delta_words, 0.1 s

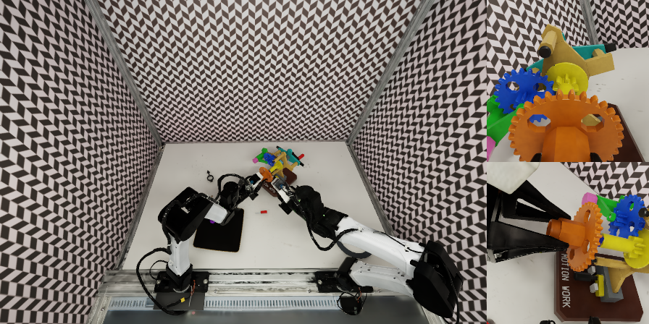R 134 698 414, -44 43 79, 71 -37 60, 21. L 65 733 497, 74 3 67, 63 29 -72, 29. Camera 881, -1 78 63, 100 2 0

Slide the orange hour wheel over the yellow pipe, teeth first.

L right 2 away 2 close 29
